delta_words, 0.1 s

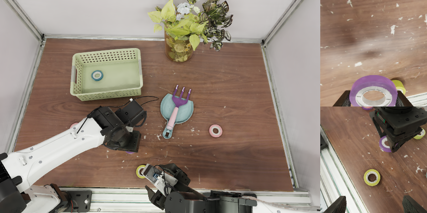R -7 613 14, -62 67 40, 56 3 83, 66. L -104 702 128, 13 99 -9, 98 -14 -13, 53. Camera 777, 1 93 38, 100 -1 0

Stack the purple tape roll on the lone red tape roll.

R left 13 up 15 away 15 tipaway 6 ccw 2 tipleft 9 close 1 L right 18 up 28 near 17 tipnear 2 cw 8 tipright 9 close 41
